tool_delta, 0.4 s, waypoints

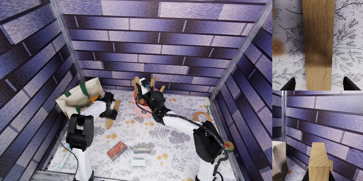R 20 544 594, -47 -16 87, 88 -15 45, 18. L -191 831 541, -1 97 24, 98 6 -20, 72. Camera 885, 0 71 70, 100 -1 0

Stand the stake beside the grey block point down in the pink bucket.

R466492484500504499482 L515501517500500500499
